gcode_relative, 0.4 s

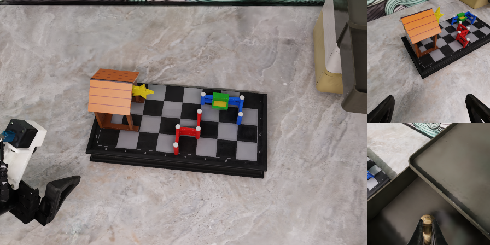R 423 -381 210, 56 43 -71, 61 -80 -1, 11. L 227 213 147, 68 -47 -56, -57 -82 -1, 92. Camera -24 -11 731, 50 1 -87, 1 -100 -1

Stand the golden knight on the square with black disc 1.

T1 G91 G1 X-6.2 Y1.0 Z29.6 A-0.1 B-0.2 C0.0 S0.0
T2 G91 G1 X0.0 Y0.0 Z0.0 A0.0 B0.0 C0.0 S92.4
